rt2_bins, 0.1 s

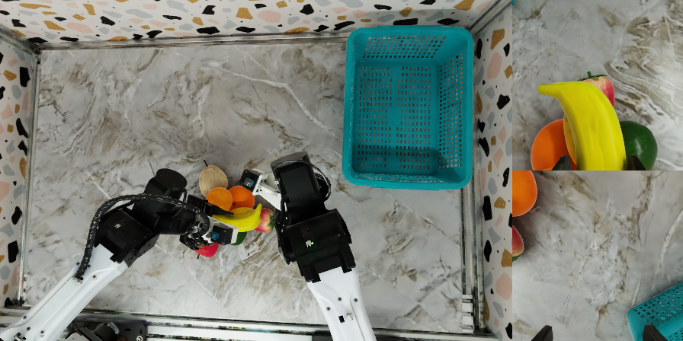R 375 -168 173, 29 11 -95, 89 -41 22, 60. L 299 -14 115, -9 -69 -72, -98 19 -6, 39. Camera 361 -167 854, 7 12 -99, 1 -99 -12

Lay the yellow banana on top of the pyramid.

0 128 128 128 128 128 128 90 129 133 137 129 128 127 34
